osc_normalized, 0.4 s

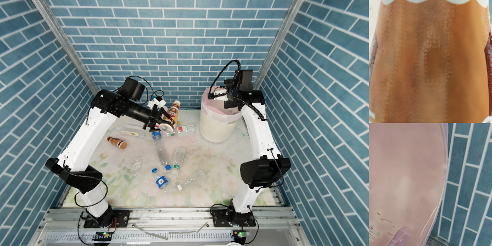R 514 -293 360, 84 -1 -55, 54 9 83, 94. L 283 -2 374, -9 -86 -50, -11 -49 86, 56. Camera -55 -60 797, 64 -1 -77, -1 -100 1

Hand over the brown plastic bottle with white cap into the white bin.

[-0.200, 0.154, 0.090, 0.106, -0.094, 0.236, -1.00, 0.000, 0.000, 0.000, 0.000, 0.000, 0.000, 0.24]
